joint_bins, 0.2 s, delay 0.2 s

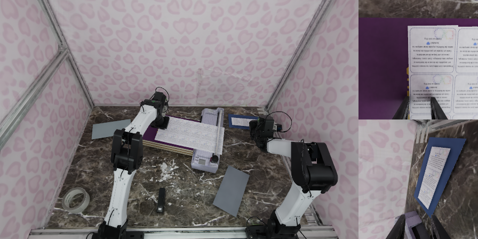R joints -4 106 55 21 9 79, 503 -356 111, 84 -19 -51, -54 -16 -83, 35. L joints -17 138 125 -58 2 0, 524 144 76, 28 -13 -95, -29 -95 4, 29. Camera -112 101 889, 65 -5 -76, -5 -100 3

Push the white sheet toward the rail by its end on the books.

128 128 128 128 128 128 95 126 128 128 128 127 126 79
